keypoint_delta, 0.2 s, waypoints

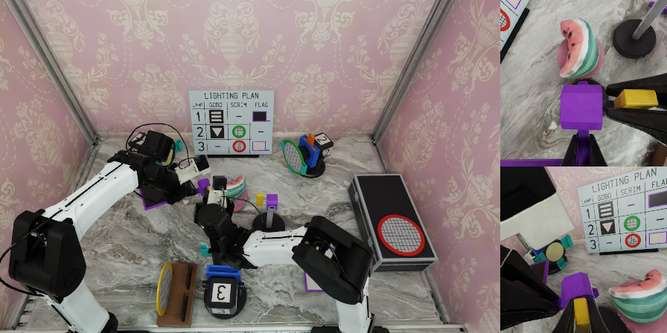R -112 705 483, -28 19 94, 94 27 23, 13. L -161 720 495, 48 83 27, 42 5 -91, 10. Camera 879, 1 77 63, 100 -1 0

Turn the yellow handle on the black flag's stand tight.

R500504499507497502491513494 L500500500496500508504501490
